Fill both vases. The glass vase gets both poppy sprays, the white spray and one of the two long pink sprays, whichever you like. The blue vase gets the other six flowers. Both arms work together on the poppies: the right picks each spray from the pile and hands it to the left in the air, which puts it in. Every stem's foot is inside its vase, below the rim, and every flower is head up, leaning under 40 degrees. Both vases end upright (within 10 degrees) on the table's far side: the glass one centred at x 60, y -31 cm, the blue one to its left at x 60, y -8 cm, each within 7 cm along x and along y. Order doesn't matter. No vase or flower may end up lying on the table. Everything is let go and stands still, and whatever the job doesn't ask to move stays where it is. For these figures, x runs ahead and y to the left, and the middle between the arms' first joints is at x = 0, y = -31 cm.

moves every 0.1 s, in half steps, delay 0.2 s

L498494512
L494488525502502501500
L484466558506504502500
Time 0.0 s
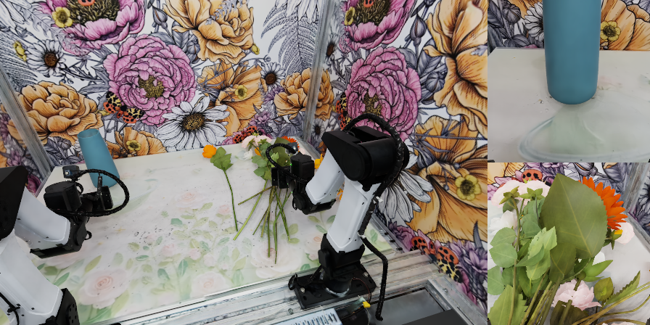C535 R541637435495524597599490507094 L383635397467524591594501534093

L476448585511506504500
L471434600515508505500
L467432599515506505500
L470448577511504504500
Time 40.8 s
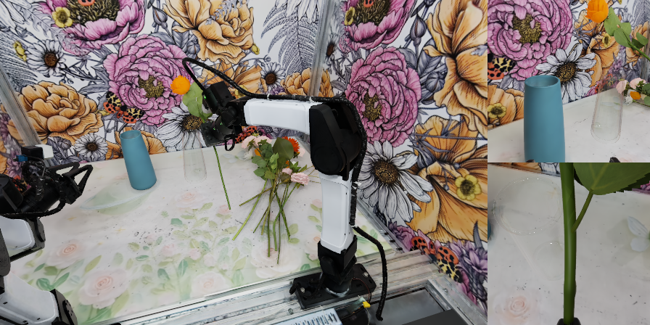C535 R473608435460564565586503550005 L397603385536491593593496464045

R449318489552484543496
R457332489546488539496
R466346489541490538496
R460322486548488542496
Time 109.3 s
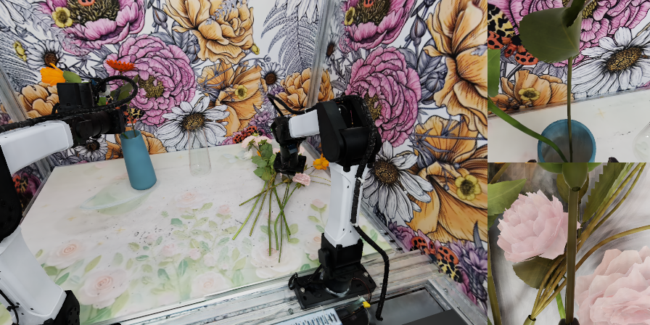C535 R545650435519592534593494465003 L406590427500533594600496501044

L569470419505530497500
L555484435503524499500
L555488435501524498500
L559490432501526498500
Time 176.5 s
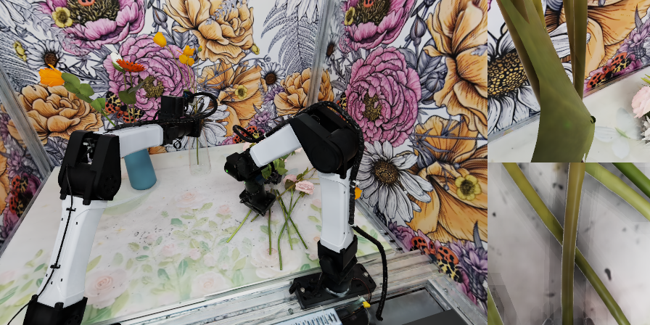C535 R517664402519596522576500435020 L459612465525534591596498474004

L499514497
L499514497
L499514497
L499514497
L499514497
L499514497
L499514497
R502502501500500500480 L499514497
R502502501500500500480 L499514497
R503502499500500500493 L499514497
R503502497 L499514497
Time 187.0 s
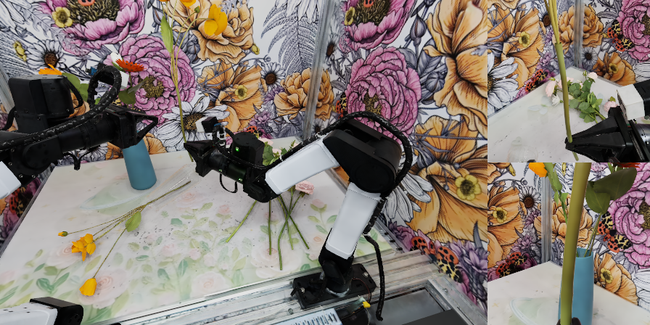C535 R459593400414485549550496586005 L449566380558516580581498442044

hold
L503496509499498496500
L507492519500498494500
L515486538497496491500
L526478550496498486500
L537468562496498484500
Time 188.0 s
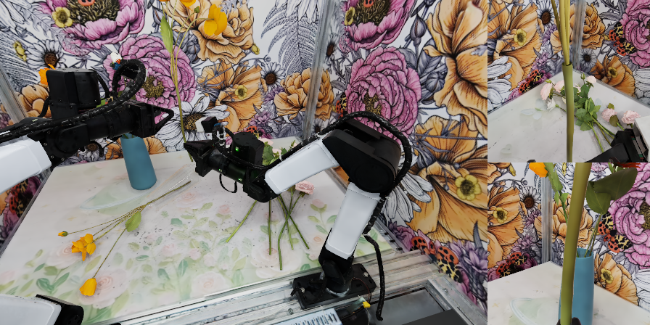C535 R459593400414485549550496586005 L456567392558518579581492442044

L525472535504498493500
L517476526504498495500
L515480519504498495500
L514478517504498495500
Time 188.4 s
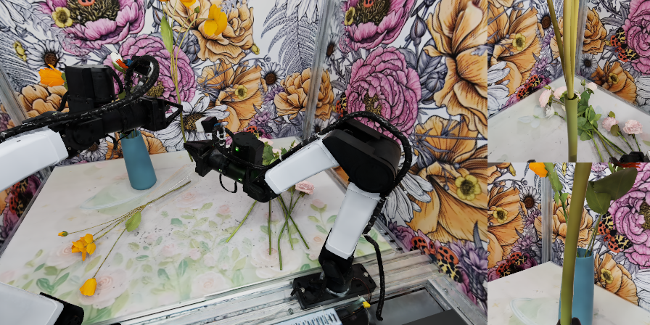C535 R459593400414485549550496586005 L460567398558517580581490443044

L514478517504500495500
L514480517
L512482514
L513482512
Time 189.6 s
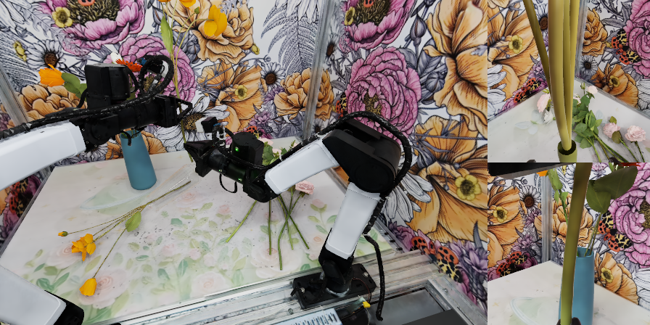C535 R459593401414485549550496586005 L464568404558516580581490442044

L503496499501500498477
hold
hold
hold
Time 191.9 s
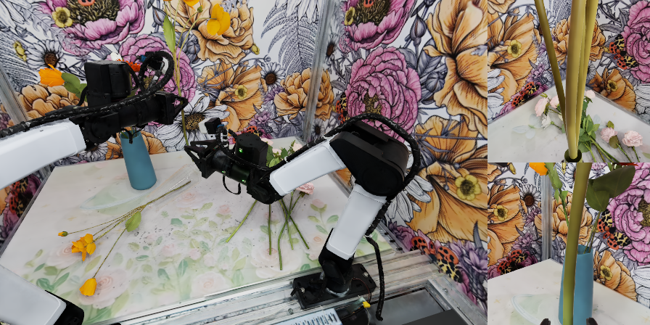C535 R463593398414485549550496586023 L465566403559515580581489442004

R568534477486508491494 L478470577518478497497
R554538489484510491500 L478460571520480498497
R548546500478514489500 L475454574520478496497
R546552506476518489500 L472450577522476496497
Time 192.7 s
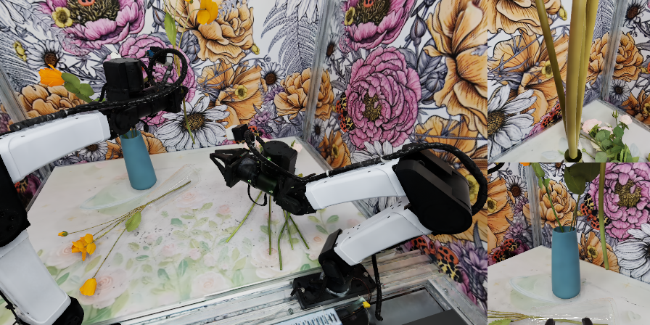C535 R480596393419493558558503581018 L461565424545506589589494455004

R545558512470524489500 L474462586520476498497
R535552509474518490500 L477470566515480498497
R541556509470522489500 L477476568513482498497
R550560509466526487500 L476476570513480498497
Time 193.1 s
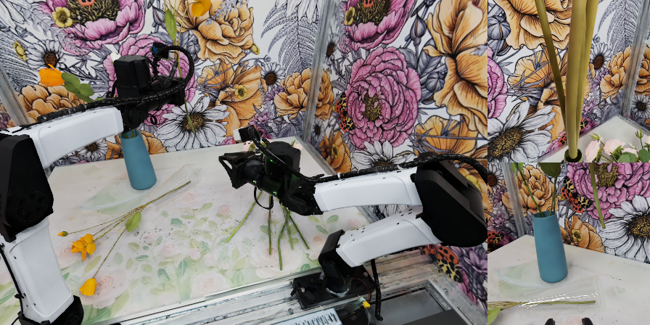C535 R486600395425501566566509574018 L459563436537501593593497463004

R544550507472524489500 L479470562513484498497
R550552507468526490500 L482480551509486499497
R554554508464528489500 L488486538507490498497
R560552510459532490500 L492484527506494500497
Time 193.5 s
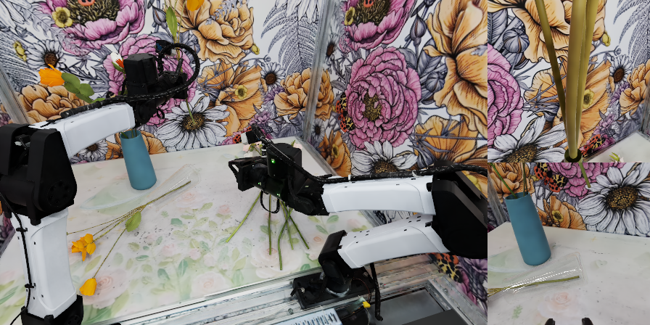C535 R493606396434513574575516564018 L457562447530496595595498470004

R564544511459536491500 L493488517504496499497
R567542512459538491500 L491490508
R571546514457538491500 L492488506
R572548512457538491500 L494488505
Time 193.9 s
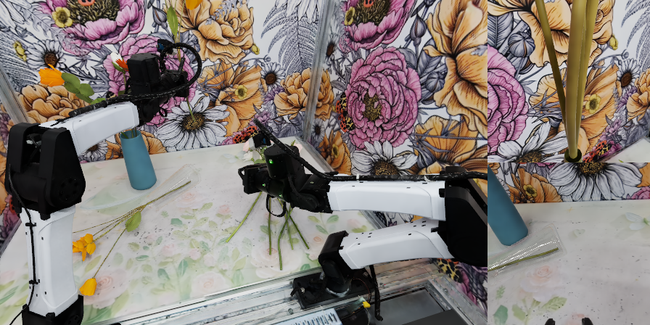C535 R500614397445530578584522550018 L456562450528494596596498471004

R570546509457538491500 L494488505
R569548509457538491500 L494490505
R569550509455538488500 L494498505
R567550506455536488500 L497504503
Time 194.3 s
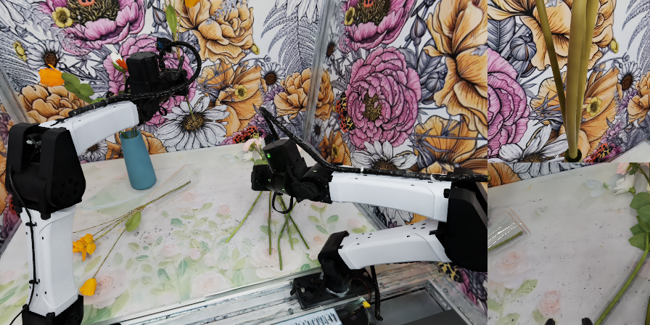C535 R510620400462548579592527528018 L456560450528493596596498472004

R565548505455536490500 L499508502
R562546502457534491500 L502506501
R561546500456532493500 L502504501
R559546499456532493500
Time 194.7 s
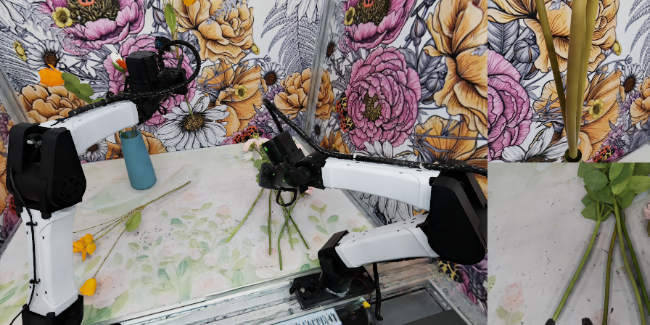C535 R521627403481565574597525503018 L455560451527493596596498473004

R559546499454532494500 L502504501
R555544498454532494500
R556544496456532495500
R552540493458530493500
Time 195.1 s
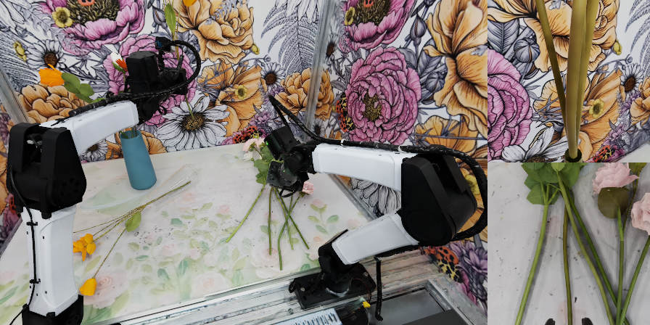C535 R531634406497579561596518480018 L455560451527493596596498473004

R547536491462526495500
R538528491466522496500
R524518489475514499500
R520514489480512498500
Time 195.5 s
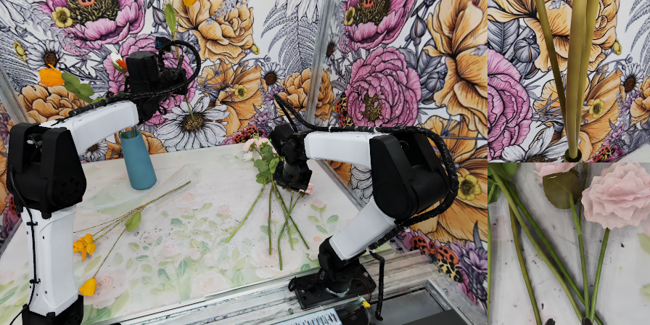C535 R540640407510589545592509462018 L455560451527493596596498473004

R518512491482510499500
R517514493482510499500
R516512495482510499500
R515512492484508499500
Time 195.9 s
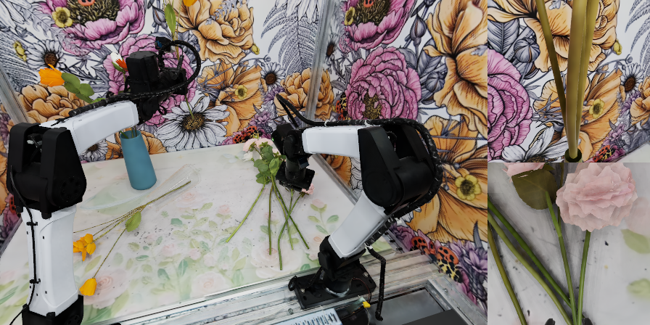C535 R543642408514592537589505455018 L455560451527493596596498473004

R514510494485508500500
R514510496486508498500
R509506497488506498500
R506504494490504499500
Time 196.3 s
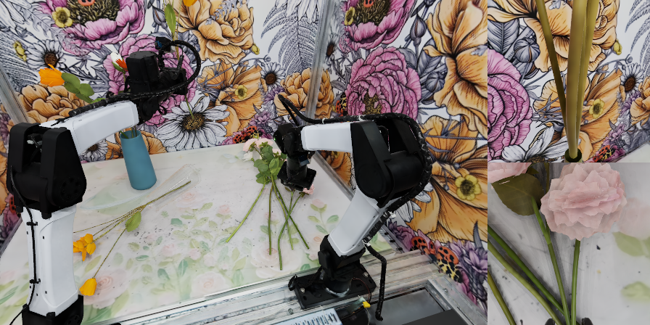C535 R545644409516593533587502452018 L455560451527493596596498473004

R505502489492504500500
R506502487492502500500
R506502487492502500500
R506502487492502500500
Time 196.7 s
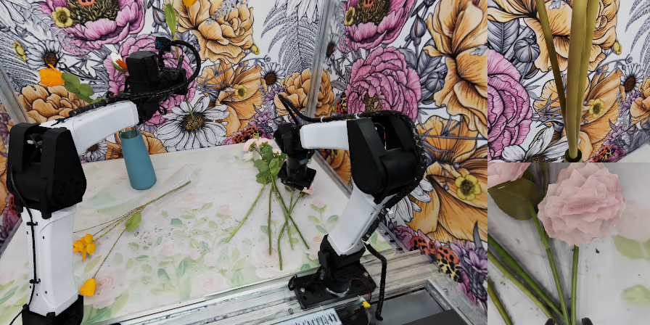C535 R546644410517593532587501450018 L455560451527493596596498473004

R503502490494502500500
R500500494
R499502496
hold
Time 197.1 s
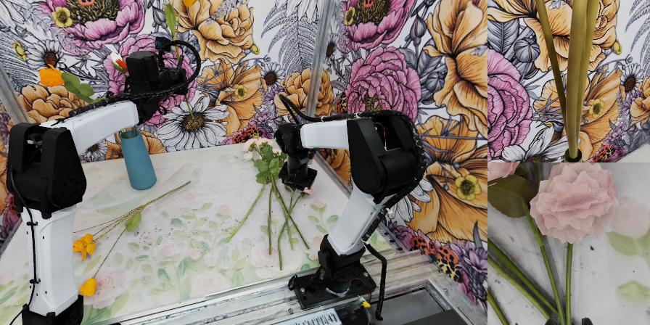C535 R546644409517594529586500449018 L455560451527493596596498473004

hold
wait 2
R500492494497494497500 L495498490
R502484488491486495500 L489496482498498499497
R496464486490474493500 L473488460497496501497
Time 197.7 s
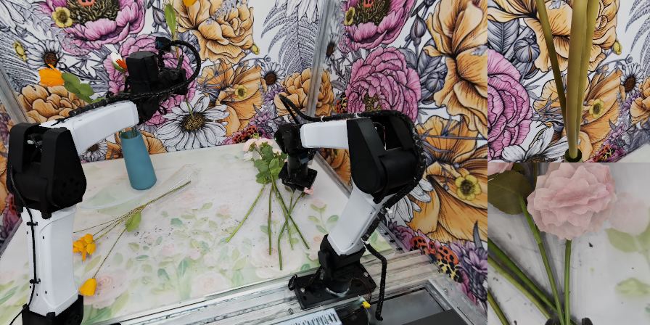C535 R546645408517594528586500449018 L455560451527493596596498473004

R490448486488464490500 L456472438497494501497
R476444489492456491540 L442442415503492499497
R469446491494454492540 L432412402509492499497
R468458490495456494540 L436408409511492497497
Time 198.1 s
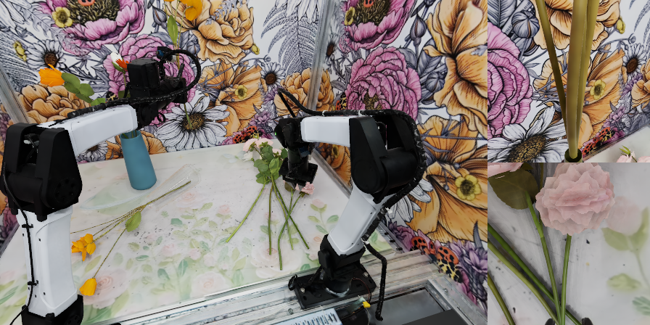C535 R546639408517595527590496457027 L454567448527501596596498473004

R461468490497456497534 L439422412507492498497
R454474494498456499525 L442444417503494499497
R453480496499458502509 L446466425497494501497
R451482497501458503500 L444466422497494501497
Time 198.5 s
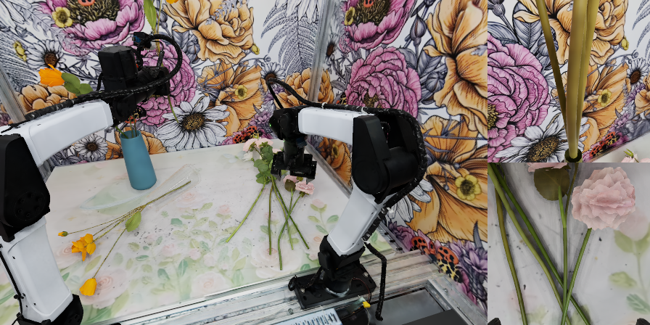C535 R541633408514595528597493475086 L445556436523497597597498477004

R448486499501456503500 L444460416498494499497
R449488497501458503500 L452460418
R444488499501456503500 L451456416500496500497
R444488499499454502500 L449458413
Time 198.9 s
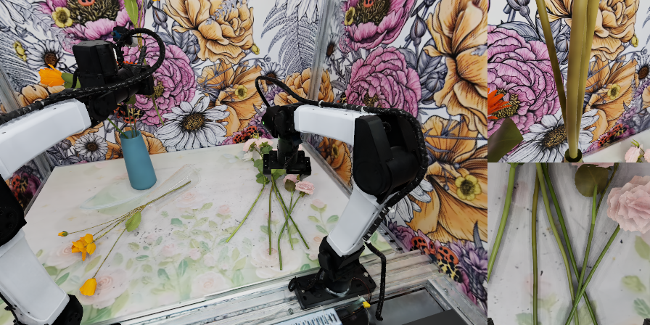C535 R533631408507595530600494494090 L436553427519500598598498481004

R446490500499458502500 L454468419497498501497
R446490498499456502500 L454470417
R445490496499456502500 L457468416497498501497
R447492496499458502500 L460474421
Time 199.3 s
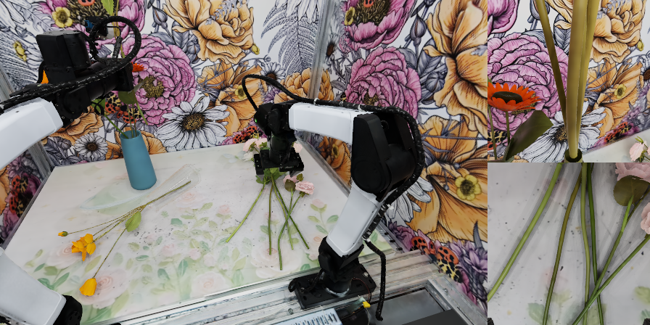C535 R526629408500595530599495513090 L428547416516500599599498484004

R445490496499456502500 L458472418497498501497
R443490495499454504500 L457474416
R445490496501456504500 L463478422496500501497
R443490495501456504500 L463472415
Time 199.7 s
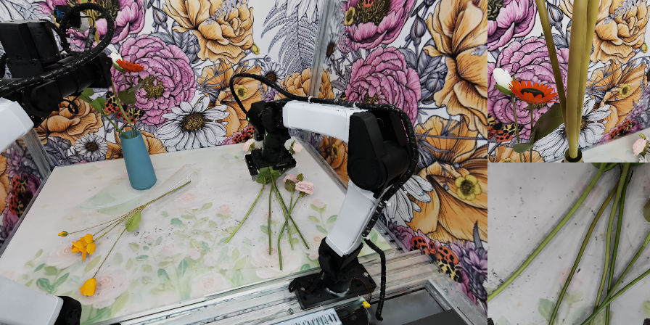C535 R519628408494596529595496531090 L421542406513501599599498487004

R443490495501454503500 L466466412
R445490496501456503500 L470460415500502500497
R444490493499454504500 L473450410
R442490492499454504500 L476448407504506499497
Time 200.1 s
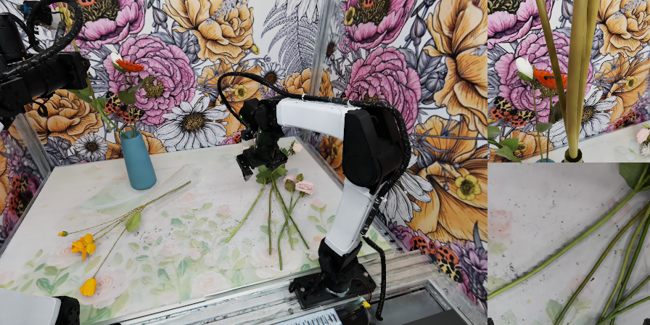C535 R511626408488596527587497549090 L412540397510505599599496490004

R446490492499456504500 L477456411504506499497
R444492491499456504500 L479458412504506501497
R445492489499454502500 L481460411502506501497
R446492492499456502500 L484460418502506501497
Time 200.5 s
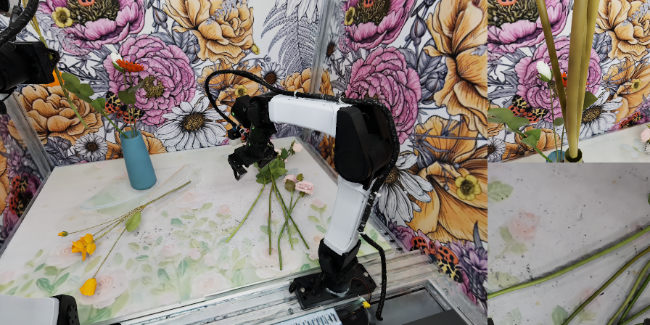C535 R504625408482596524577499564090 L404534386508504600600496492004

R446492492501456503500 L485460414504506501497
R446494492504456501500 L489460413504508501497
R448496492504458501500 L490464417504508501497
R441500494509454499500 L493460420503508503497
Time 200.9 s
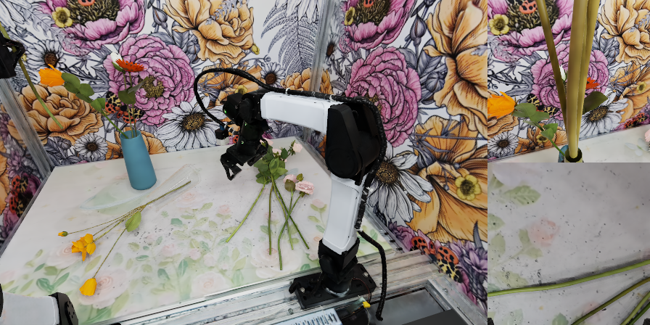C535 R496624408478595520564499577090 L396529376504503600600495496004

R434504496512450495500 L494462425503508505497
R447504496509460497500 L504474445501510503497
R444506499514458496500 L504484461499506502497
R443506503517456493500 L498490472499502502497
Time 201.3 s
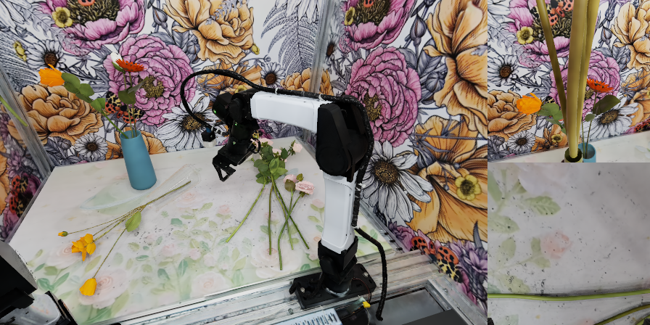C535 R488624407476595518547495588090 L387522364499500600600496501004

R430508504521448492500 L499490477
R422510503523444493500 L507492483
R425514504524442491500 L520494489
R427512507524444491500 L520494489
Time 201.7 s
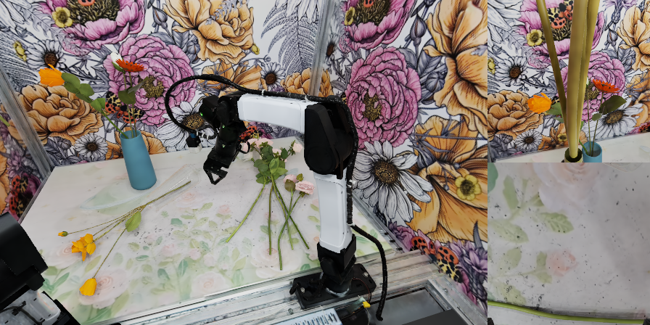C535 R480626407475595518528489596090 L384520361498500600600496502004

R425510506524442491500 L518494491
R425510504524442491500 L516496490
R426512502524442491500 L513496491
R426514502524442491500 L513496491
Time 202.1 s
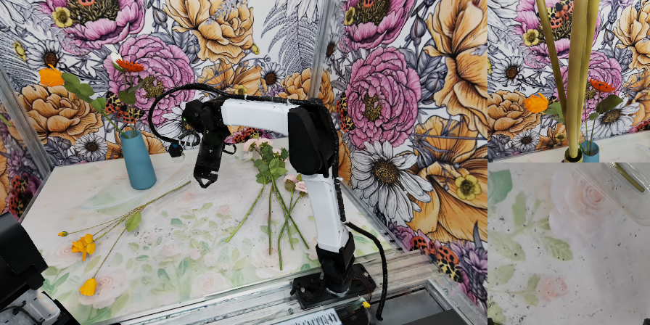C535 R469628407475595519501480598090 L385520360499500600600496501004

R427514500524442491500 L511496493
R427514500524442489500 L506496495
R427514500523442488500
R427514500523442488500
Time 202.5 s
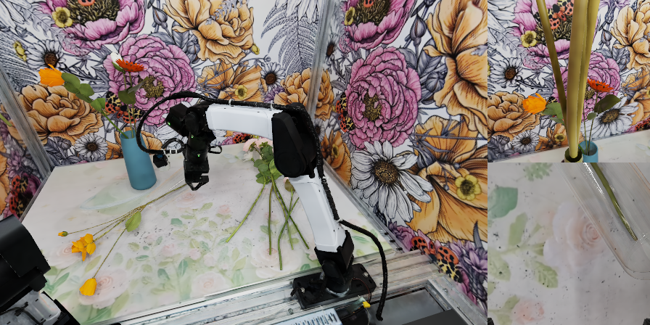C535 R458630407474594521474472592090 L387520359500500600600497500004

R432518498523442488500 L495502503
R439520496521444488500 L495502503
R456518495516456488500 L495502503
R461518496516460490500 L495502503
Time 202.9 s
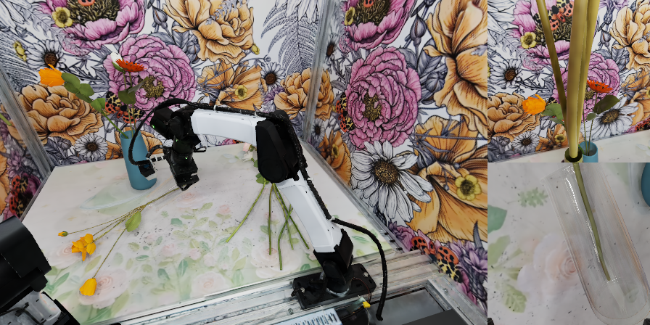C535 R447632408471593524450464579090 L387519359500499600600498500004

R468518496513464491500 L495502503
R467520498513466491500
R470518497510472495500
R475520494510474495500
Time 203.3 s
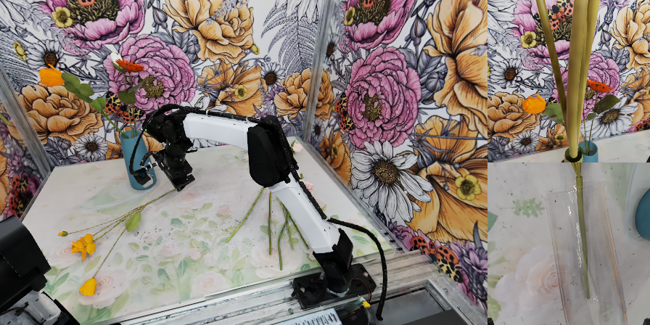C535 R442634408470592525436462567090 L387520359500500600600498500004

R476518495509476497500
R474518496509478497500
R476522497509478497500
R478524497508482496500
